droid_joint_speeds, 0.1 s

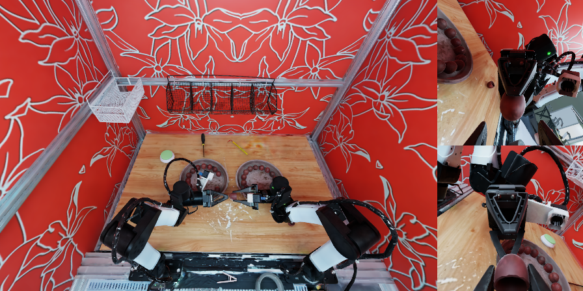R joints 27 94 29 59 -62 -34, 242 -12 165, 1 100 -5, 87 1 49, 30. L joints -23 92 23 65 61 -59, 239 36 164, 8 -100 -2, -47 -5 88, 52. Camera -92 60 861, 66 0 -75, 1 -100 1

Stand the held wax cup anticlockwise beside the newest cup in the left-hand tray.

[0.00, 0.00, 0.00, -0.01, 0.00, 0.00, 0.75, -0.07, 0.08, 0.13, -0.08, 0.04, 0.03, 0.46]
